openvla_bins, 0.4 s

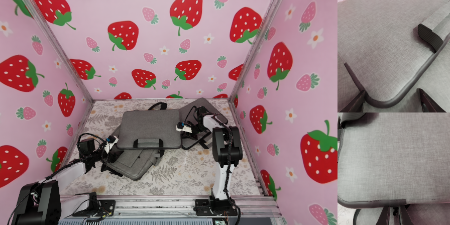R 92 151 933, -66 46 59, 1 -78 63, 15. L -302 215 876, 58 -11 81, 71 55 -43, 71. Camera 879, -2 -63 -78

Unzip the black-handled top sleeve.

128 129 127 128 128 128 43 128 126 127 129 130 128 194
